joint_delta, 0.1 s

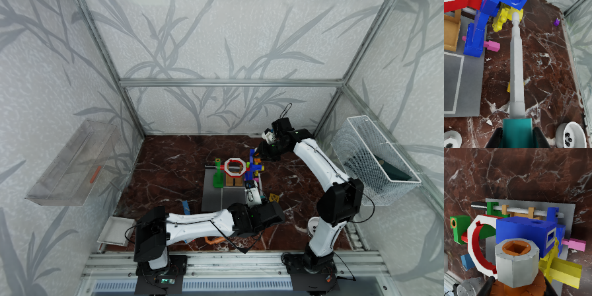R joints 16 107 104 -62 -25 24, 399 -113 214, 24 51 -82, 2 -85 -52, 37. L joints -77 97 77 -28 -37 -74, 192 -104 193, 69 -38 -61, -4 -87 50, 23. Camera -111 61 894, 64 -1 -77, -1 -100 0

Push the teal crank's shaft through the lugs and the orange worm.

R503514538428499505463 L500500500500500500477
